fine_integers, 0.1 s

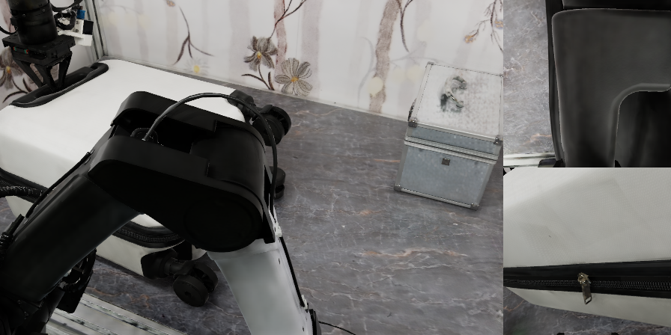R 29 58 139, 88 40 -26, 25 -86 -45, 30. L 266 274 212, -2 0 -100, -5 -100 0, 28. Camera -301 -367 642, 72 32 -62, 41 -91 0
2927,5807,13945,-21411,681,-14746,3040,26623,27395,21211,31370,-842,-287,2760

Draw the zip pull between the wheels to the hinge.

2931,5801,13947,-21404,698,-14742,3014,26953,27042,20510,31461,-745,-465,1626
